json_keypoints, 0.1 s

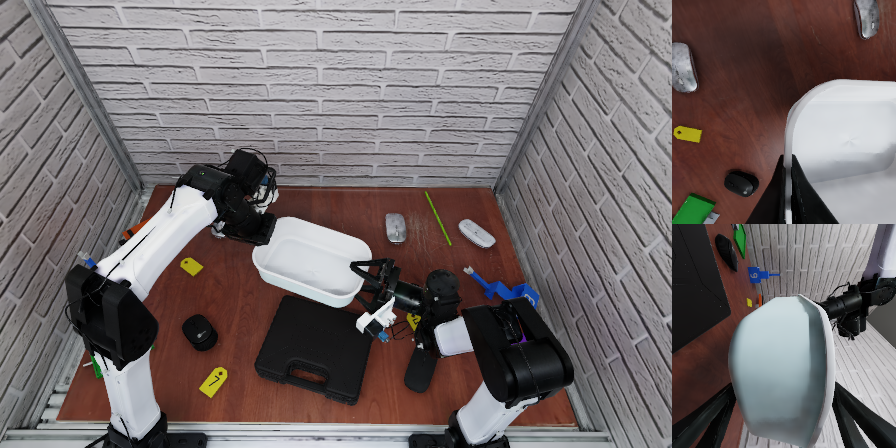R 306 -95 175, 37 93 1, 1 -2 100, 92. L 389 109 201, 24 -22 -95, -34 -93 13, 6. Camera -119 -43 881, 63 -1 -77, 0 -100 2
{"right": {"points": [261.9, -206.5, 173.3, 305.6, -94.2, 118.5, 307.0, -96.0, 230.6]}, "left": {"points": [360.5, 135.4, 314.4, 384.8, 97.3, 202.5, 393.4, 121.4, 199.2]}}

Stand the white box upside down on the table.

{"right": {"points": [262.2, -206.7, 172.5, 306.1, -94.6, 137.4, 307.1, -95.7, 209.6]}, "left": {"points": [360.7, 135.2, 314.4, 386.0, 99.9, 202.1, 392.7, 118.6, 199.5]}}
